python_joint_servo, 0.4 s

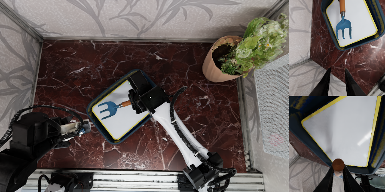R joints 36 124 114 -64 -15 105, 371 11 132, 8 37 -93, -91 -34 -22, 20. L joints -15 69 78 -69 0 62, 270 231 246, 47 -13 -87, -87 -24 -43, 29. Camera 252 -37 828, 20 0 -98, 2 -100 0
right.servo_j([0.620, 2.156, 1.997, -1.118, -0.265, 1.829])
right.gripper.move(0.020)
left.servo_j([-0.262, 1.207, 1.354, -1.206, 0.006, 1.089])
left.gripper.move(0.029)

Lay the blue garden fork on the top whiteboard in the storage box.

right.servo_j([0.622, 2.165, 2.001, -1.090, -0.261, 1.827])
right.gripper.move(0.000)
